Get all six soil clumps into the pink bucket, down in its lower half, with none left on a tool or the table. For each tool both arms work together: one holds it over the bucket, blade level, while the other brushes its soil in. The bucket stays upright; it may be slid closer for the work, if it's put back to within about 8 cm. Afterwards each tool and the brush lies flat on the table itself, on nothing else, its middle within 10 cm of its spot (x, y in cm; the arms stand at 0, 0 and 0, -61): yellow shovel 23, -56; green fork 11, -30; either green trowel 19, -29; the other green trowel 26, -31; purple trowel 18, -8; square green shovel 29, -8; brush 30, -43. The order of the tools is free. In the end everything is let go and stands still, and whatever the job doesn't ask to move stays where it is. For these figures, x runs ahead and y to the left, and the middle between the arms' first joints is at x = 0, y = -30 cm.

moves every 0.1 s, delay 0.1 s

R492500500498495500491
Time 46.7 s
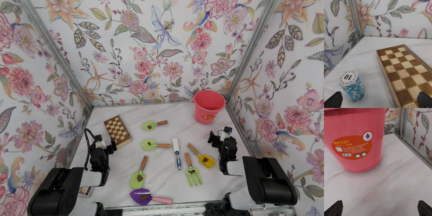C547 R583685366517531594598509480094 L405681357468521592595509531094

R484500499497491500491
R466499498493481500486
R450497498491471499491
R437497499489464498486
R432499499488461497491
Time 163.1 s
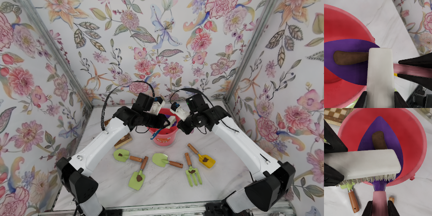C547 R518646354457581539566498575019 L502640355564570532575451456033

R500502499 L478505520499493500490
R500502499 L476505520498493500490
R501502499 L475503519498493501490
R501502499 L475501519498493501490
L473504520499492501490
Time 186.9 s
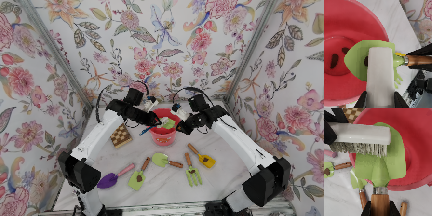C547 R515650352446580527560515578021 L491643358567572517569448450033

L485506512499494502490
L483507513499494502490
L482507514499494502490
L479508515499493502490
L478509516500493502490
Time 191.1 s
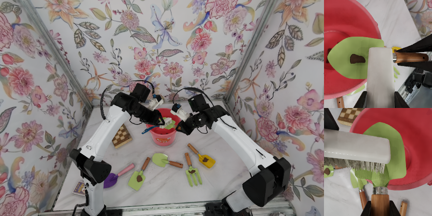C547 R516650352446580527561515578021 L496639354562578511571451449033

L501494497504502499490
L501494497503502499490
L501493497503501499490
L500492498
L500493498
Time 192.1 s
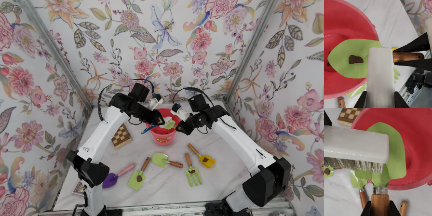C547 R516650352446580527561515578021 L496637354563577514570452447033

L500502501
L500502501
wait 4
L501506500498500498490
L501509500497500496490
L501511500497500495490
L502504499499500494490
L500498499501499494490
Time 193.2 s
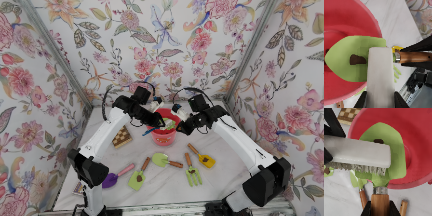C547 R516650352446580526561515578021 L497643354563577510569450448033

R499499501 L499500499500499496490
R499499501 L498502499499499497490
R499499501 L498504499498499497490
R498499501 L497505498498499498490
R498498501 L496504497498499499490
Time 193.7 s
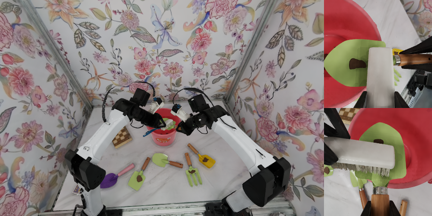C547 R516650352447580526561515578021 L497644354566574512567449446033

R498497501 L496504497497498500490
R499498502 L496504496496498500490
R498498501 L495504496496498500490
R498498501 L495504495496498501490
R498498501 L494504495496498501490
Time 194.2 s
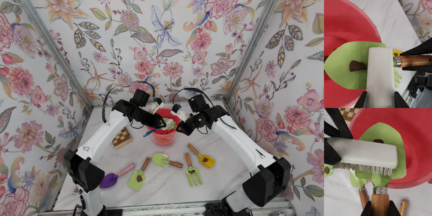C547 R516650352447580526561515578021 L498644355567573513566449445033

R499498501 L494504495495498501490
R499498501 L493504496495498501490
R498498501 L493504497495498501490
R499498501 L492505498496498501490
L491505499496497501490
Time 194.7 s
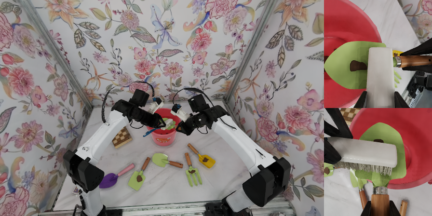C547 R516650352446580526561515578021 L497644355567573514566449445033

L490506500496497502490
L490507501497497502490
L490507502497497502490
L490507502497497502490
L489507503497497502490
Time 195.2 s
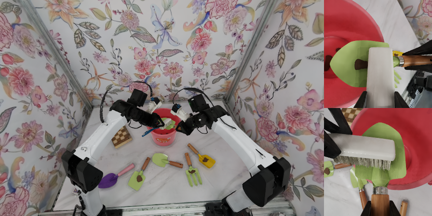C547 R516650352446580527561515578021 L495644356568572514567448447033

L489507504497496503490
L489507504497496503490
L489506505498496503490
L488507505498496503490
L487507506498495503490
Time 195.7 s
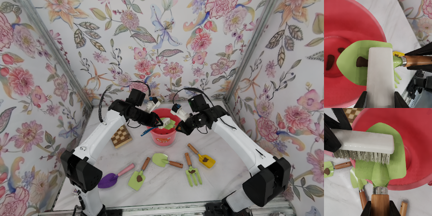C547 R516650352446580527560515578021 L494644357568572515567447448033

L485507508498495503490
L484507509498495503490
L481507511498494504490
L480508511498493504490
L480509512498493504490
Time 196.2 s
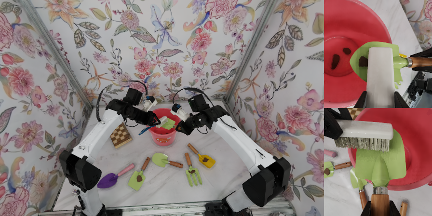C547 R516650352446580527560515578021 L490644359568571517568446451033

L478510513498493504490
L475511515498492504490
L475512514498492503490
L476510513498492503490
L476507513499493503490
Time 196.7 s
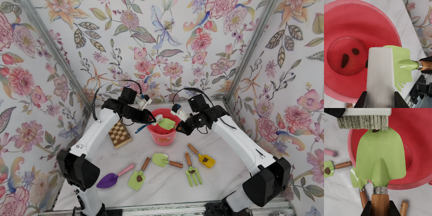C547 R516650352446580526561515578021 L483646364566572521572446456033

L479498512500493502490
R500502499 L483490511500495501490
R501504498 L487483509501496501490
R501504497 L490476510502497500490
R502504498 L494486508
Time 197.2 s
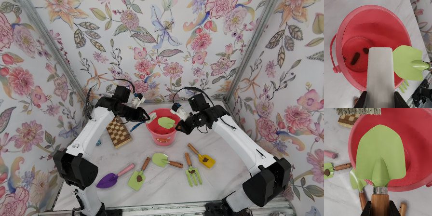C547 R515649353445579528560514578021 L476643366563573525576448462033

R501504498 L496499506
R501504498 L498508504496499502490
R501504497 L499508505497499501490
R502504498 L499505507
R501504498 L499503507
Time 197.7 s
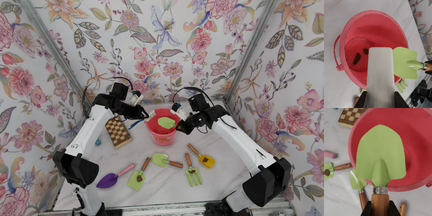C547 R515649353445579528560514578021 L475640367563574525577447463033

R501504498 L500502506
R501504498 L500501505
R501503499 L500500503
R501503499
R500503499
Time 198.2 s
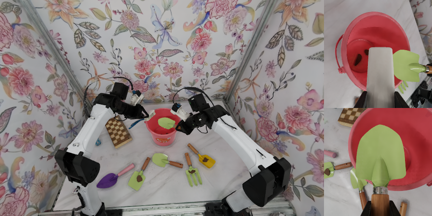C547 R515649352446579527560515578021 L475641368562574525577447464033

R500502499
hold
hold
hold
R499495492503499501490
R497491483504499501490
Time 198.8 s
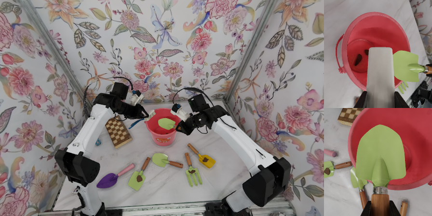C547 R516650352446580526560515578021 L474641368562574526577447464033

R492484465509497503490
R486478451513496505490
R483486443515496506490
R483494444515498506490
R484512454513501505490
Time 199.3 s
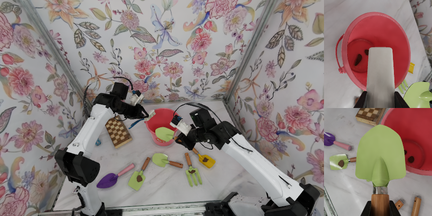C547 R513647331440575529553510584021 L474641368562574526577447464033

R484525461512503505490
R485537472510505504490
R485540478509506505490
R485541486509507506490
R485542490509507507490
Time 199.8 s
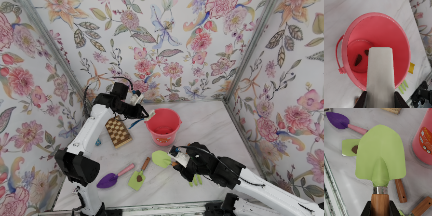C547 R510665308438573530547504588021 L474641368562574526577448464033

R485543493508507507490
R484542495508508508490
R483542497507508509490
R482544498507507509490
R483541503506507510490
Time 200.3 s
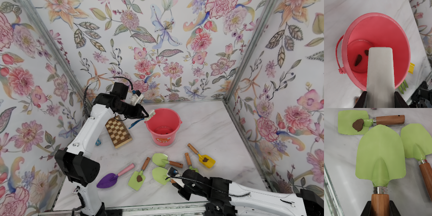C547 R509691297440574531547501588021 L474641368562574526577448464033

R483535507506507511490
R481516512507507513490
R483506512506505511490
R493504508504504506490
R499504505502503502490
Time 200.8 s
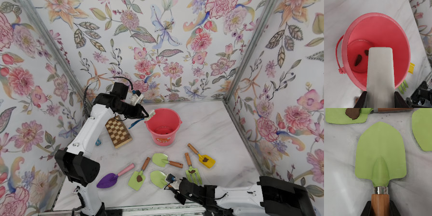C547 R504704297435567536550502587021 L474641368562574526577448464033

R503505503501503500531
R504506503501503499531
R504505503501503498526
R503505503501503498500
R503504502501502498500
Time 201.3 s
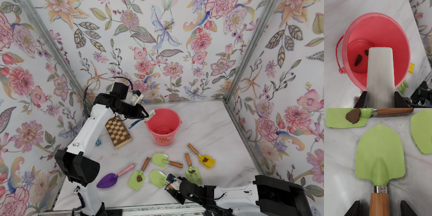C547 R504704298434565537551502586051 L474641368562574526577448464033

R503504502
R503504501
R503504500
R503504500
R504504500
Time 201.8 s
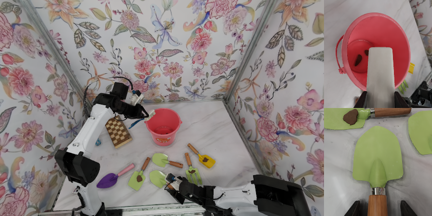C547 R504704298434565539552501585051 L474641368562574526577448464033

R504504499
R503504499
R503504499
R503504499
R503504499
R503503499
R503503499
R503503499
R503503500
R502502500
R502502500
R502502500
R502502500
R502502500
R502502499
R502502499
R502502499
R502502500
R503494499
R503487498
R505468497
R502450498
R505441508498502502500
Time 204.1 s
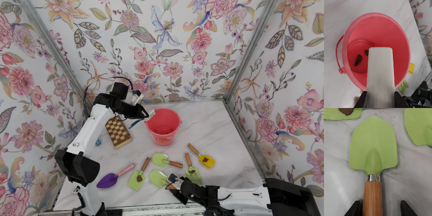C547 R509703297440570539553499585051 L474641368562574526577448464033

R509438518496503502500
R523453529492505498500
R532465533488504496500
R533472534487502496493
R529471535487499498493
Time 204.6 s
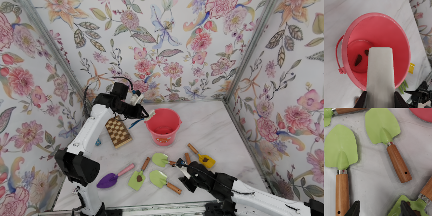C547 R523690309455580539565499576050 L474641368562574526577448464033

R523471538488497500494
R521471543489497501500
R520472549491497502500
R520473554492497501500
R517476560492498501500
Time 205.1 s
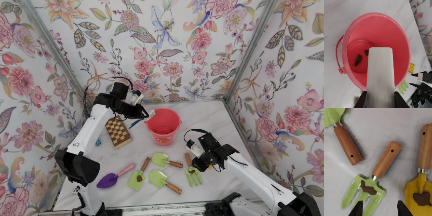C547 R541687323472594518575509566043 L474641368562574526577448464033

R515479565491500500500
R506483559494500501500
R500485549497500501500
R495486531502500502500
R494486523506500503500
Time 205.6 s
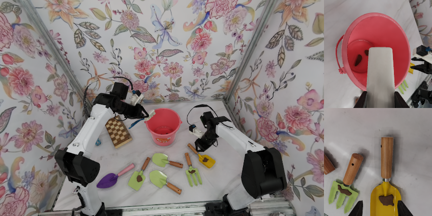C547 R548685341480598499578517560043 L474641368562574526577448464033

R494487520508500504500
R493488522510500504500
R492488525511500505500
R492488526512500505500
R492489525511500505500
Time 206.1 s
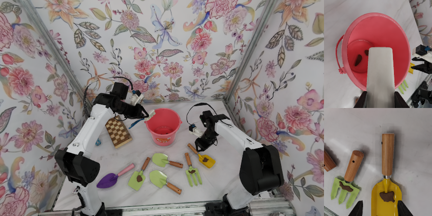C547 R548685341481598496578518560043 L474641368562574526577448464033

R493491520509500504500
R494494514507500504500
R496497508504500503500
R497499503
hold
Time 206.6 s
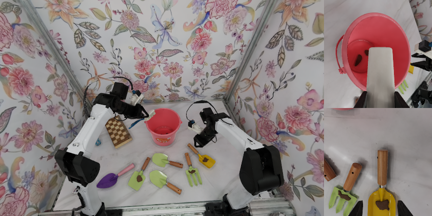C547 R546682346477597504577516562043 L474641368562574526577448464033

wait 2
R501500498
R501500498
R501500498
R501500498
R501500498
R501500498
R501500498
R499505498503500500500
R498510498507501500500
R495520500513501499494
